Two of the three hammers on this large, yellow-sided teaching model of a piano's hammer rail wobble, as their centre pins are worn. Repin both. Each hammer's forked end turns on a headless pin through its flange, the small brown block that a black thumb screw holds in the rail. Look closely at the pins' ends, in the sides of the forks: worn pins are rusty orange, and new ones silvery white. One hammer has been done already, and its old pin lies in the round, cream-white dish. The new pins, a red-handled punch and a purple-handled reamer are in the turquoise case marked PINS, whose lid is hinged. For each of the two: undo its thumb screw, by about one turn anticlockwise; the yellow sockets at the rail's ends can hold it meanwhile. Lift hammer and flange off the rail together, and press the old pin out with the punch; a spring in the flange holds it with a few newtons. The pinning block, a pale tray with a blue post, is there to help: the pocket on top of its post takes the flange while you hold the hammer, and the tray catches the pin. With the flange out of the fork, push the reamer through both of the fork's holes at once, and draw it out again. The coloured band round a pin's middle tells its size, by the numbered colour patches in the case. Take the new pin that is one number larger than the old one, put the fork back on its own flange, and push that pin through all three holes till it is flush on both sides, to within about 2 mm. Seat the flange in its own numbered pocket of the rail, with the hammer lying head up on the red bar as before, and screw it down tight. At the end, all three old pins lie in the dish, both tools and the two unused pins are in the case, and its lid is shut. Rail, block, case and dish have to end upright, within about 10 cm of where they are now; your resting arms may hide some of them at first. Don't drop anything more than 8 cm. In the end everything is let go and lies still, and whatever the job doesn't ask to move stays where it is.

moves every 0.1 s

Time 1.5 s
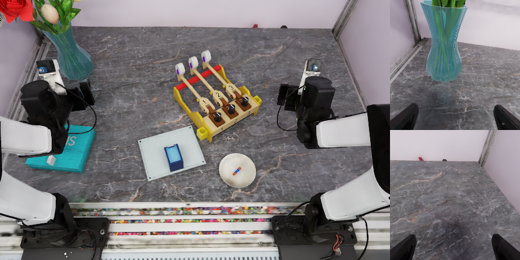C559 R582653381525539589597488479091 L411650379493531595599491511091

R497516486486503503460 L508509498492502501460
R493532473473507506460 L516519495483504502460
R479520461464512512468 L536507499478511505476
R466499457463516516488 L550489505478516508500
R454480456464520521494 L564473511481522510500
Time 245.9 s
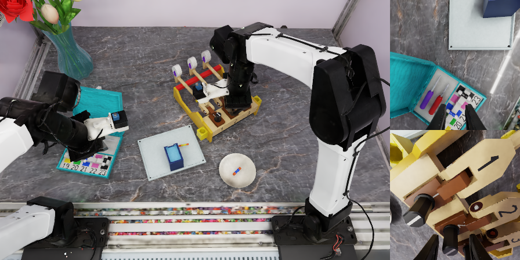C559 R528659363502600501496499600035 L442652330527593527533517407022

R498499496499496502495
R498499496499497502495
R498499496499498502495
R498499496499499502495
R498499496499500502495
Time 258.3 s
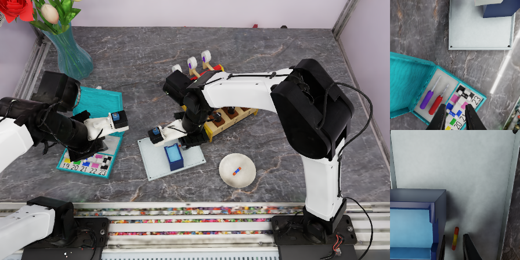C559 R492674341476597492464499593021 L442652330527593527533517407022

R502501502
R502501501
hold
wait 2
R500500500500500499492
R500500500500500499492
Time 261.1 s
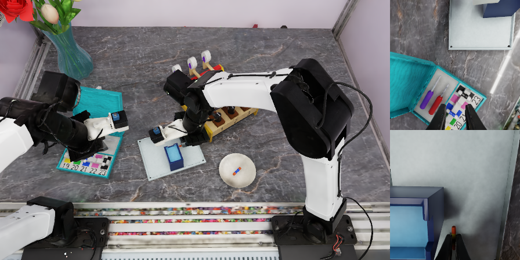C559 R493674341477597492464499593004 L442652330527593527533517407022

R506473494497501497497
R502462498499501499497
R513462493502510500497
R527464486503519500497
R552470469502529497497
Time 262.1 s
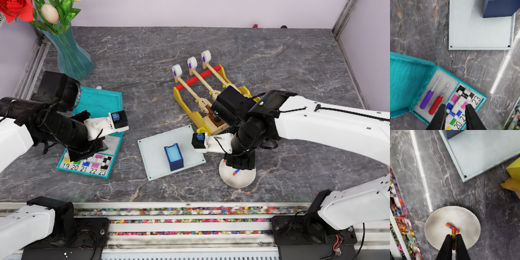C559 R525662321484599504516498599004 L442652330527593527533517407022

R526516483500520501497
R514522489499512500497
R504514496500507501497
R498504500501504503497
R496499502501503503497
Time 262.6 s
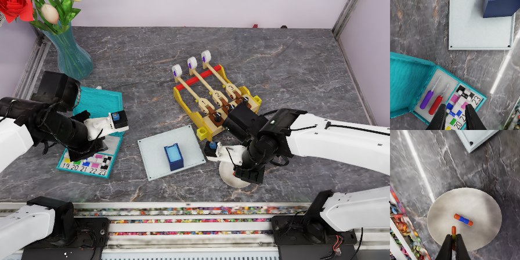C559 R531668317486599505528499596004 L442652330527593527533517407022

R498498501
hold
hold
hold
hold
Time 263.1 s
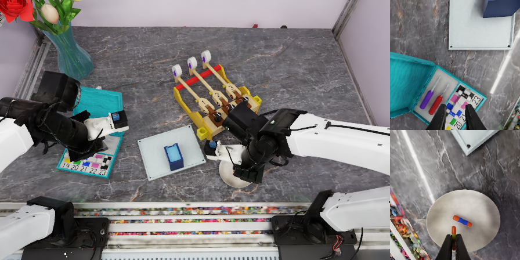C559 R530668317486599505529499596004 L442652330527593527533517407022

hold
hold
hold
hold
hold
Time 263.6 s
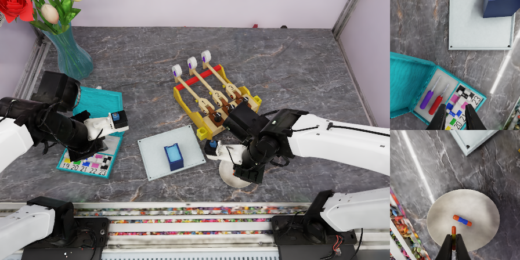C559 R530667317485599506529499596004 L442652330527593527533517407022

hold
hold
R496505501501499501497
R493509503502499502497
R495514501501498501497
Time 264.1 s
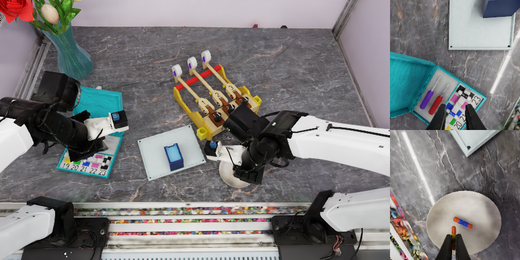C559 R530668317484598506529499596004 L442652330527593527533517407022

R498517499499499500497
R499513499
R498508499
R497503501
R498503501
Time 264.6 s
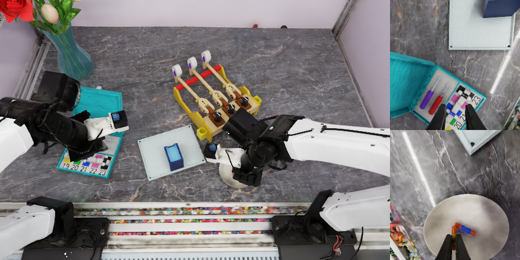C559 R530672317483598506529499596004 L442652330527593527533517407022

R499503500
R499503500
R500503500
hold
hold
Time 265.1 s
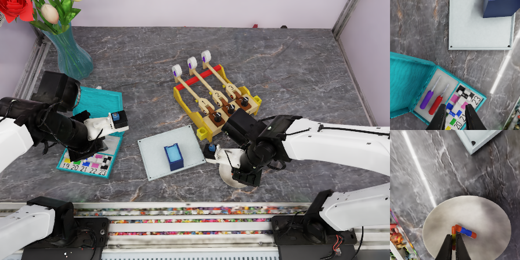C559 R530673317484599505529500596004 L442652330527593527533517407022

hold
hold
R499500500501499500514 L505495506500499499526
R499500500501499500512 L511489513500498498526
R505492495498499497509 L524475529501497495514
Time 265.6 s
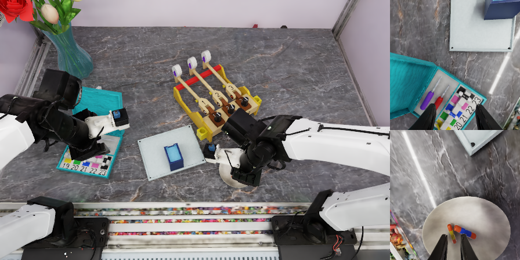C559 R530672317484599505529500596015 L443651332527593526534516407047

R511485490496499494500 L536463543502496493500
R511470490496500495500 L545456554503495491500
R507456494498501497500 L549455558503493489500
R504451505498511499525 L552461562503493488500
R504455512497521499525 L555466565503493487500
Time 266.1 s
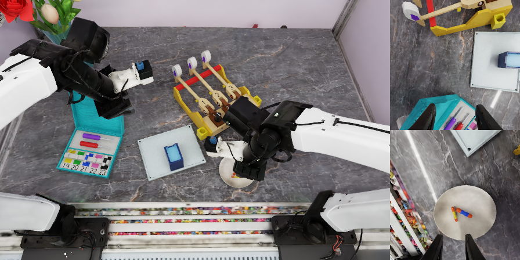C559 R530661317486599503532501595032 L460635354535589530540515409047

R508464521494534498514 L559477566502493486500
R511470527492544497500 L561484567502494486500
R511476532491550496500 L561491566501494486500
R510478533491552497500 L561494566501495485500
R510482533492553497500 L561499565502495485500
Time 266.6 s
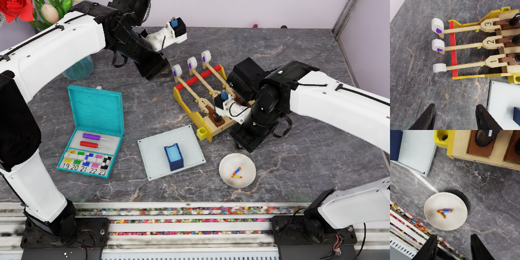C559 R532650331488599503575507565039 L482632381544583534548510413047

R510485534493554497500 L561504564501495485500
R510490534493554497500 L561511563501496486500
R510493535494555496500 L561517562500496487500
R511496535495555496500 L555520556501496488500
R511497535496555496500 L549521549501497489500
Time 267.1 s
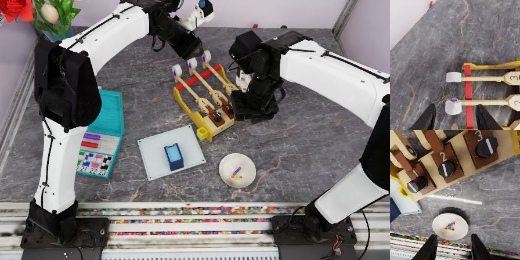C559 R533648346491600501599509506039 L503640406553576537554503416047

R512499535496555495500 L535521531501498492500
R513501536496556495500 L523520518500499495500
R514503536497556494500 L514513506500500497500
R515504536497556493500 L512504505501501497500
R515505534497553493500 L512500504502501497500
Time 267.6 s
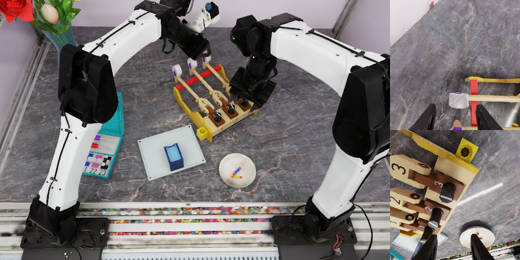C559 R535650360494600500583505444039 L508646411555575537556501417047

R514505533498550493500 L511500504502501497500
R514504525499539494500 L510503503502501498500
R512502519499529494500 L510503502
R511500510500518495500 L509504502
R510499506500511495500 L506504501
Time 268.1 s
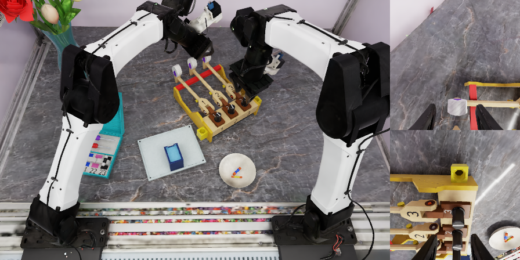C559 R535652369495600500556503417039 L510646412556573538555501417047

R511499502500507495500 L503502501
R511498502500505495500
R511498502500504495500 L500496501
R511499502500503495500 L500497501
R509499501500502495500 L499498500
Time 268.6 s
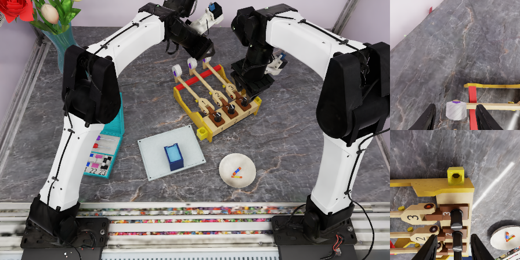C559 R537652370497600500553502415039 L511646412557573538555501417047

R506500501500501496500
R503500500
hold
hold
hold
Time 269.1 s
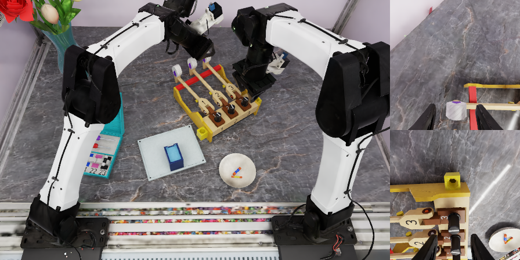C559 R538652370500600500552500415039 L511646412557573538555501417047

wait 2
R497507503501495501500
R495515507503490502500
R497522502501488501500
R499528496498487500500
R500522495498490500500
R499514497499493500500
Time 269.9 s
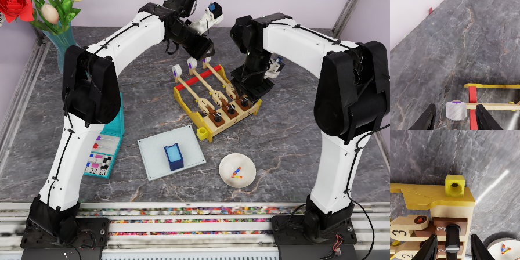C559 R538658370501600499560499420039 L511646412557573538555501417047

R498507499500496501494
R498504499500497501494
R499504498500498501488
R499504498499498501488
R499504497499498501488 L500498500
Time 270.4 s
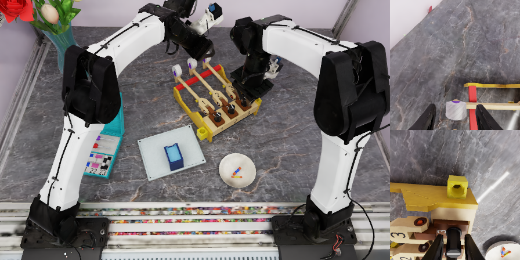C559 R538659370500600500562500422023 L511647412556573538555501417047

R499502498499499501488 L500497500
R499502498499500501488 L500498500
R499500499500500501491 L500498500
R499500499500500501491 L500498500
R499500498500500501495 L500498500
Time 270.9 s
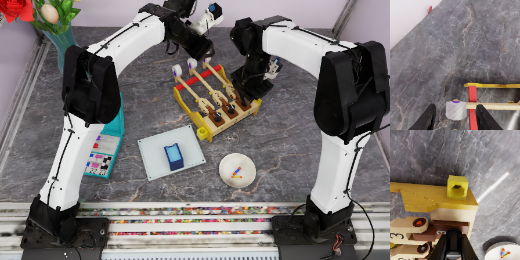C559 R538659370500600500563500422015 L511647412556573538555501417047

R499500498500500501495 L500498500
R499500499500500500495 L499498501
R500500499500500500504 L499498501
L500498500
L501498500
L500498500
L499498501
L500498500
L500498500
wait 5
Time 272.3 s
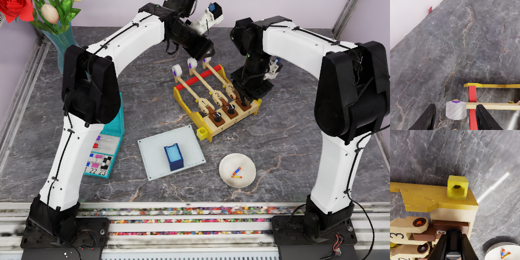C559 R538659370500600500563500422015 L511647412556573538555501417047

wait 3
L501504502
L502509504501500499500
L501515505
L502522504
L500526500499500500500
L500525499498500501500
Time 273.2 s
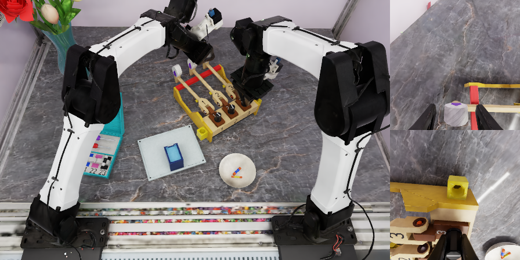C559 R538659370500600500563500422016 L511652412556574538555501417047

L500517500
L501510501
L501510501500500500494
L500511501500500500494
L500510500499500500488
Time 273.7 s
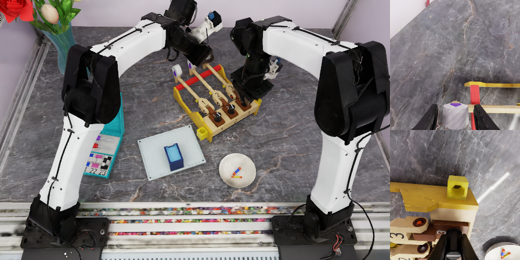C559 R538659370500600500563500422016 L511653412556573538555501417041

L500508500500500500488
L500506501500500500488
L500506500499500500488
L500503500500500500488
L500503500499500500494
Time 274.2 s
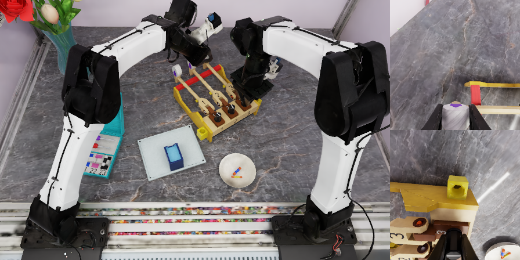C559 R538659370500600500563500422016 L511654412556573538555501417029

L500503500499500500494
L500503500499500500494
L500503500499500500504
L500503500
L500502500
L500503500
L500502500
L500502500
L500502500
L500502500
L500502500
L500503500
